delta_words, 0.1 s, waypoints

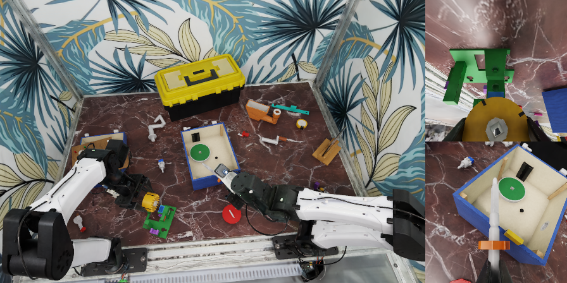R 37 752 332, -49 63 60, 63 -21 74, 10. L -225 783 284, 46 87 -14, 25 2 97, 60. Camera 882, -1 84 55, 100 1 0

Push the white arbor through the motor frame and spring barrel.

R left 43 down 8 near 39 tipnear 2 ccw 10 tipleft 5 close 10 L right 1 down 1 tipaway 0 close 41
